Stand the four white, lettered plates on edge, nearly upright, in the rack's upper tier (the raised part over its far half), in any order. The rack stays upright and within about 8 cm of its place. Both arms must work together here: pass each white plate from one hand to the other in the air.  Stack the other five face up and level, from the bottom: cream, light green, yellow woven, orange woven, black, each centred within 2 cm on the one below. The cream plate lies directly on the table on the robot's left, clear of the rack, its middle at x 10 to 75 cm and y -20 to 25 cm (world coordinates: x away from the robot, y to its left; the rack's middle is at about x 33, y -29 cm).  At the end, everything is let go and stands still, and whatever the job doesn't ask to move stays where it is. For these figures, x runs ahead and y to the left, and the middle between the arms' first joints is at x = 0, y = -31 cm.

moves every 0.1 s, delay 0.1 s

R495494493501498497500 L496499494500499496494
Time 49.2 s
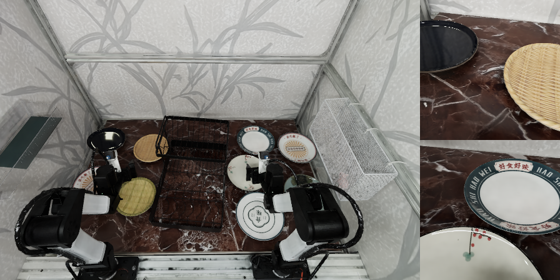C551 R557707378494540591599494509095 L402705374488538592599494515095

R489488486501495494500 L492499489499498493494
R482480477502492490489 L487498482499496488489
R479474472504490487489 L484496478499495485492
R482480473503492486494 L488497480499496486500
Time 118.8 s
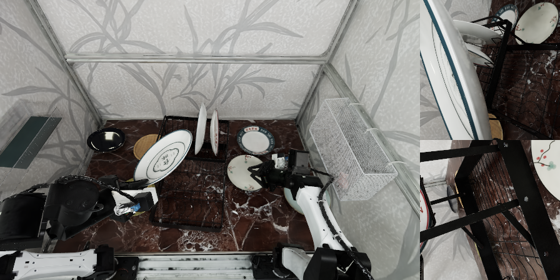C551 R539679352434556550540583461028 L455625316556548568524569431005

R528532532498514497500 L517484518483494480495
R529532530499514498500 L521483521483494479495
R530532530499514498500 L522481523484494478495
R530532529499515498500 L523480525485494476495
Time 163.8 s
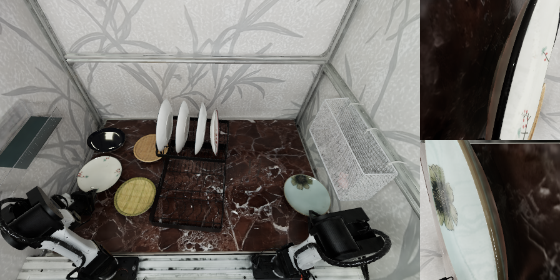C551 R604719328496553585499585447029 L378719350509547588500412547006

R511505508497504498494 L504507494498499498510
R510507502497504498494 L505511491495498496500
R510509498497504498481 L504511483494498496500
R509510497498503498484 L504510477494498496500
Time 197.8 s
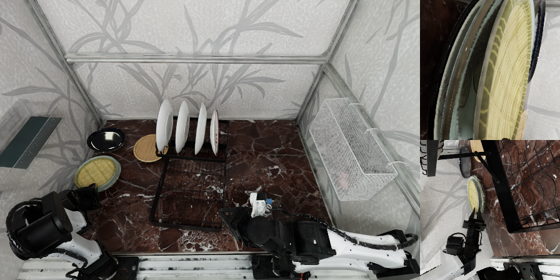C551 R508662304433550554538586467028 L380713353485545588489411543017

L500499500491500498500
L499499501488500498500
L499500502486500497500
L500502500484500497500
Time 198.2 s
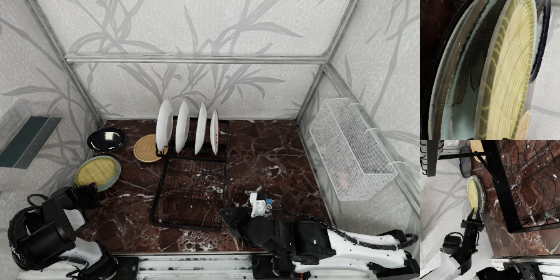C551 R508662304433550554538586467028 L380712354486550586489413549017

L501504498485499497500
L501503497486499497500
L500501497490499498500
L500499497494499499500
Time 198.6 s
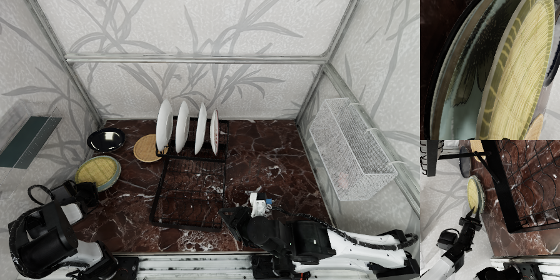C551 R508662304433550554538586467028 L380713354488561579487421559017

L500498498496500500500
L500496499
L500495500
L499494501
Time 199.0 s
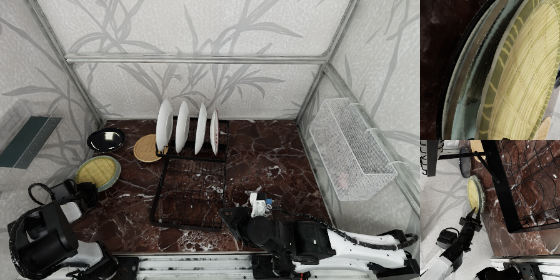C551 R508662304433550554538586467028 L380714353488564576486423563017

L499496501
hold
hold
L500498498
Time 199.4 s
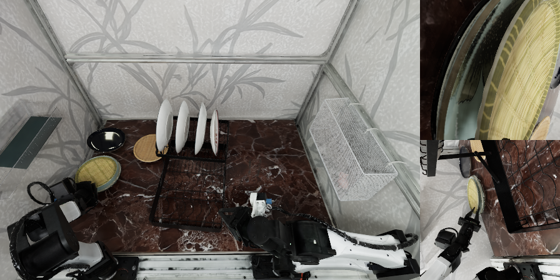C551 R508662304433550554538586467028 L380713353488565575486424563017

L501497495
L501496493
L502497491
L503500489
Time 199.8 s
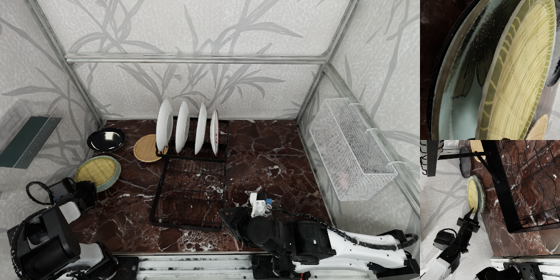C551 R508662304433550554538586467028 L380711353487564576488423563017

L502502487
L503502484
L505502481498500497500
L508498476498500497500
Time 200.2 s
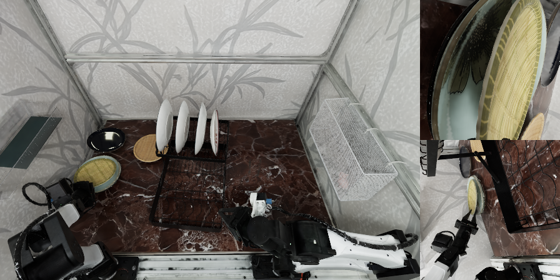C551 R508662304433550554538586467028 L379708351485563576489422562017

L510495473498501497500
L513496472498505501500
L516502473496508504500
L519511480495512508500
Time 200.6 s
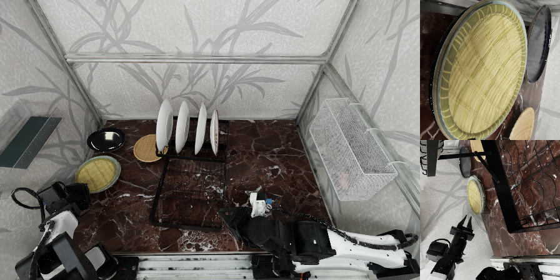C551 R508662304433550554538586467028 L379700346482559579494419559017

L519515487495515512500
L516516493496516514500
L515514498497517517500
L514509503499518519500
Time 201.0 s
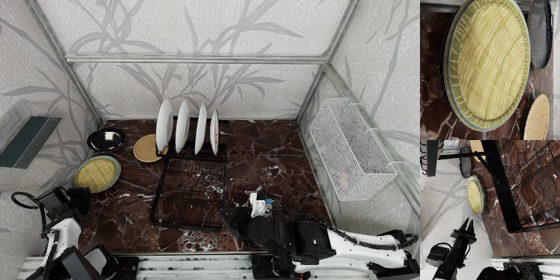C551 R508662304433550554538586467028 L382702342483559579512422561017

L512505506500519521500
L510503507501518522500
L509502508502518522500
L509502508502518523500
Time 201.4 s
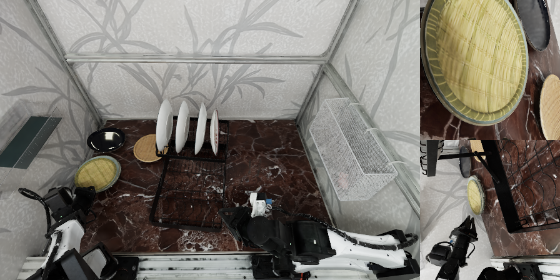C551 R508662304433550554538586467028 L385702343486556582538427557017

L508502508501517523500
L509503509501517523505
L509504509501517523505
L509506508501517523500
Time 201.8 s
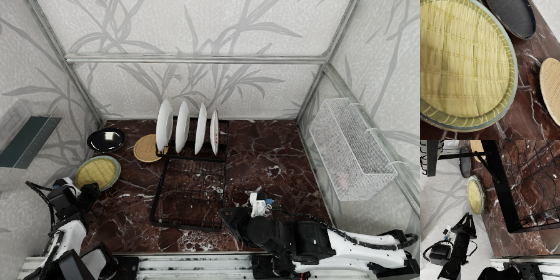C551 R508662304433550554538586467028 L387702346489552585563437546020

L509505508501516523500
L509504508501515522500
L508504507501514520500
L506505505501512517500
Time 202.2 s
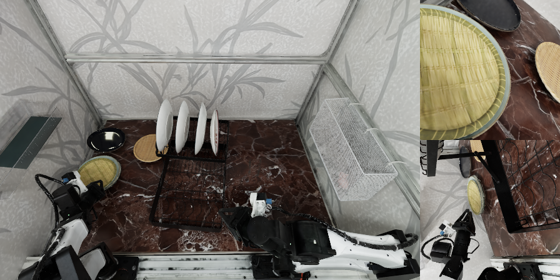C551 R508662304433550554538586467028 L389702348493548587581452533021

L506506504501511516500
L507506504501511515500
L508506505501511515500
L506507502500508511500
